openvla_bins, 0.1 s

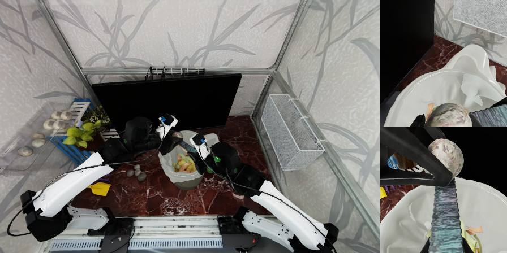R 8 106 640, -68 -22 70, 68 -55 48, 23. L -54 44 646, 75 -12 65, 58 59 -56, 40. Camera 894, 0 -65 -76

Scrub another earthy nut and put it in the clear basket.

128 128 128 128 128 128 0 135 133 124 129 127 127 0
